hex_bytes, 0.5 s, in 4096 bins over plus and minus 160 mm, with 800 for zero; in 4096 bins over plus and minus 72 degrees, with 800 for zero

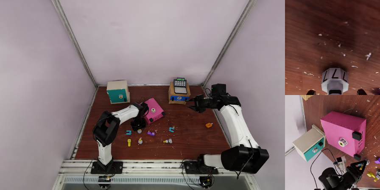R 293 610 436, -60 65 47, 17 67 -72, 30. L -38 837 354, 6 99 -16, 93 0 37, 45. Camera 873, -1 77 64, 100 2 0

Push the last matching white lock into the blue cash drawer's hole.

800800800800800800B057FD7FD807804800800FEF
